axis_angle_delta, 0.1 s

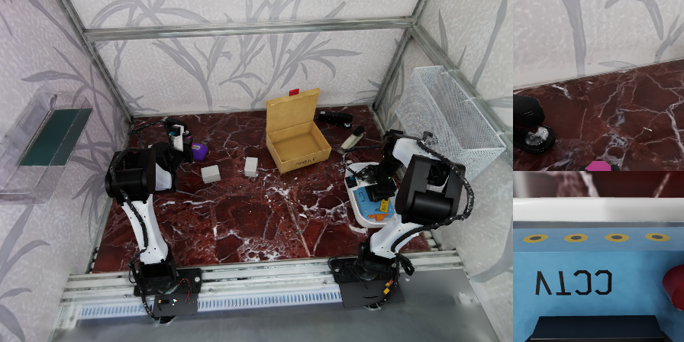R 247 -393 56, -3 0 -100, 100 1 -3, 64. L 505 266 90, 93 -33 -18, -33 -94 1, 14. Camera -199 32 872, 57 -2 -82, -6 -100 -2

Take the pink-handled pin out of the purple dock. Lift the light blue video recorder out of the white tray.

right position: -0.6 0.3 3.5; rotation: 0.35 0.94 0.05 0.6; gripper: 2.2
left position: -0.1 -0.2 3.8; rotation: 0.85 -0.47 -0.24 1.6; gripper: 0.0
